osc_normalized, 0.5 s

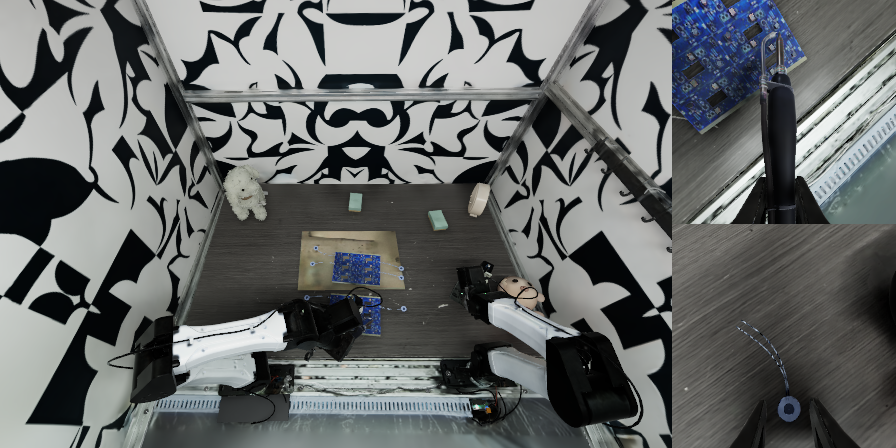R 229 -344 24, 47 -34 -82, -58 -81 0, 32. L 66 69 115, 7 -36 -93, -65 -73 23, 17. Camera -131 93 900, 60 -2 -80, -3 -100 0

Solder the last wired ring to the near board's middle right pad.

[0.001, -0.002, -0.038, 0.000, 0.000, 0.000, 0.26, 0.000, 0.000, 0.000, 0.000, 0.000, 0.000, 1.00]
